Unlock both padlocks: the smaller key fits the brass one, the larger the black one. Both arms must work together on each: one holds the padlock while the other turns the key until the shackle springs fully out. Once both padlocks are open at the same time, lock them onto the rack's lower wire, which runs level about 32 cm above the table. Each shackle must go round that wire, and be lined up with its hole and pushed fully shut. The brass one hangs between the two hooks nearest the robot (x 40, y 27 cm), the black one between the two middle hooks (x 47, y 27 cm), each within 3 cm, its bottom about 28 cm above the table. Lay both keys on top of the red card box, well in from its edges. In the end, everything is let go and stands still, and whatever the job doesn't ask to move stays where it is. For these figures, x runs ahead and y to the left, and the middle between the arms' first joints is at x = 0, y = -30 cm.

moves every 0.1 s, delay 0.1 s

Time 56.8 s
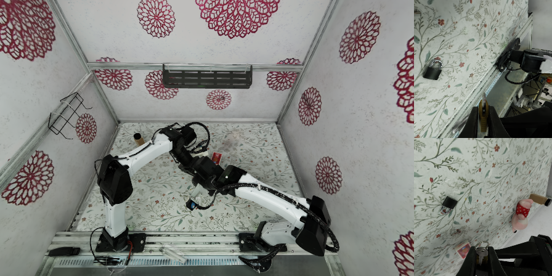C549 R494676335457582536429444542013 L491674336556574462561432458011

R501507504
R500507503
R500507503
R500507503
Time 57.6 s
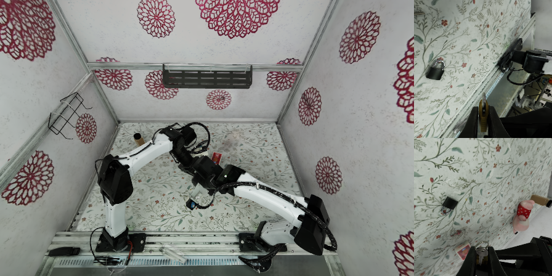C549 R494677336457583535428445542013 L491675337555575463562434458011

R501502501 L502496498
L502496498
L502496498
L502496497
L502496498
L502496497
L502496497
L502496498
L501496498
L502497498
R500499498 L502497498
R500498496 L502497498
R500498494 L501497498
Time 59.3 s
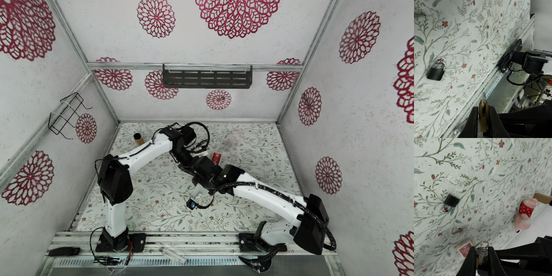C549 R495678336460584537427446542013 L491674337556574463562433458011

R493497488 L501498498
R493498489 L501498499
R492499491498499502490 L501498499
R492499491497499502490
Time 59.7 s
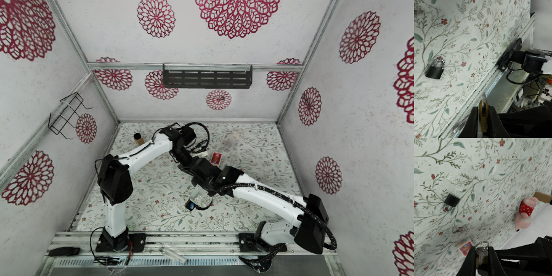C549 R495678336461584539427446542013 L491674336555574462562433459011

R493499491497498502490
R493499491497498503490
R492499491497498503490
R492499491497498503490
R492499491497498502490
R492499491497498502490
R492499491497498503490
R494497490497498503490
R495495489497498503490
R496494487497498503490
R498492486497498503490
R497491484497498503490
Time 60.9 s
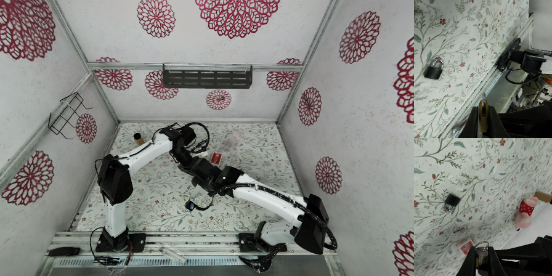C549 R495678335461584539427447543013 L491674336556573462561432459011

R495491483497498503490
R492492482498498503490 L498502502
R490492482498498503490 L498503502
R487491485499499505490 L497505503501500503490
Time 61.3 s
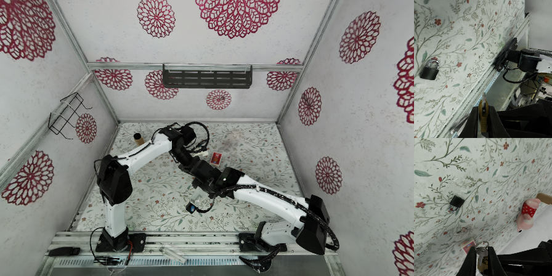C549 R496678332463585537426449543013 L492672336558572461559430460011

R486491488499499505490 L496507504502500504490
R487492494500500505490 L493512508502499507490
R487493497500500505490 L492514509503498507490
R488492500501500506490 L493514508503499507490
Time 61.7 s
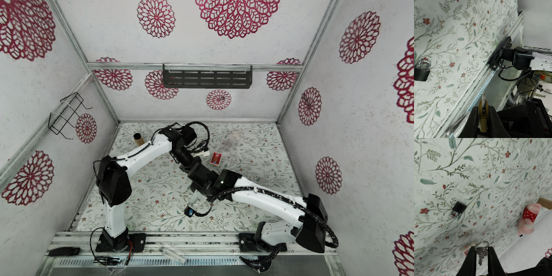C549 R494679330463586535425450543013 L493670334560569459556428459011

R489492501501500506490 L493514508502499507490
R491491502501500506490 L494513507502499506490
R493492503501500505490 L495511506501499505490
R495492502500499505490 L497509504500499503490
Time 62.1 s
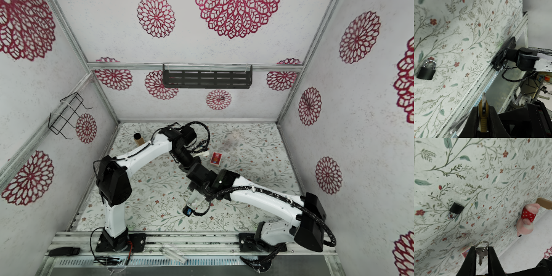C549 R492679331462585536426449543013 L492672335557572461559431458011

R497492503500499504490 L498507503
R498492503500499504490 L499504501
R498492502500498504490 L500502500
R497492500500498504490
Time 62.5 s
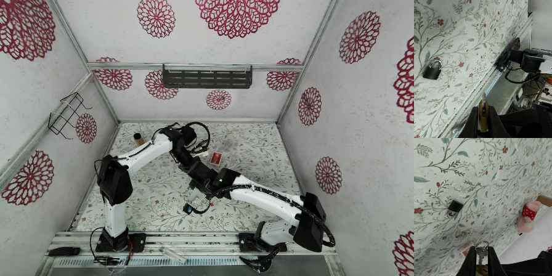C549 R493679333462585536426449544013 L492673336556574462561432458011

R496492499500497504490
R495492497500497504490
R495492497501498504490
R495492497501498504490
